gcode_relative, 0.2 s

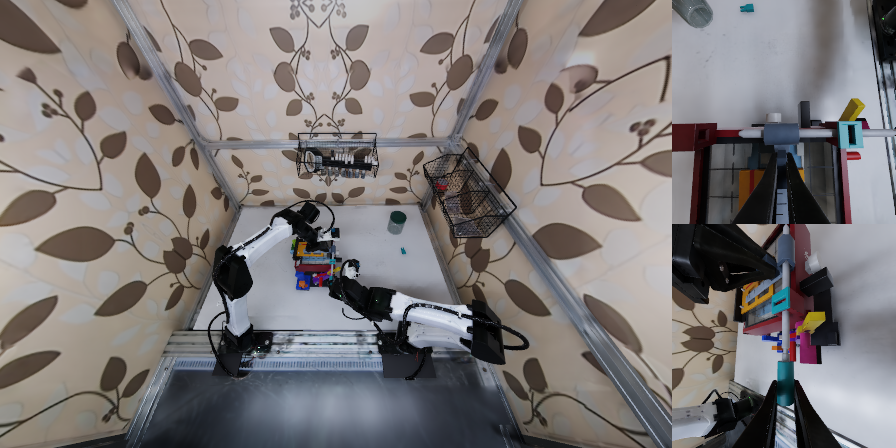R 170 -32 166, 58 55 -60, -3 -73 -69, 16. L 324 -3 171, -2 -52 -85, -100 3 0, 9. Camera -140 -64 896, 64 2 -77, 1 -100 -2

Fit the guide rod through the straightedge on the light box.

T1 G91 G1 X4.8 Y-0.2 Z-0.1 A0.0 B0.0 C0.0 S0.0
T2 G91 G1 X0.0 Y0.0 Z0.0 A0.0 B0.0 C0.0 S0.0
